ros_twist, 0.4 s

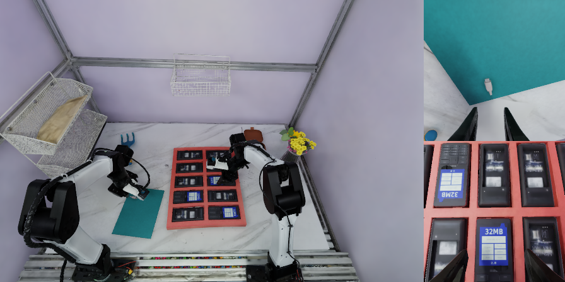R 375 -96 68, -5 57 -82, 100 8 0, 67. L 278 288 60, -1 1 -100, -93 38 1, 31. Camera -98 -54 862, 65 0 -76, 3 -100 3

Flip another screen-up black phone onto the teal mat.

right_twist: {linear: {x: -0.002, y: -0.002, z: -0.029}, angular: {x: 0.00, y: -0.01, z: -0.02}}
right_gripper: {position: 0.067}
left_twist: {linear: {x: 0.000, y: 0.000, z: 0.000}, angular: {x: 0.00, y: 0.00, z: 0.00}}
left_gripper: {position: 0.032}
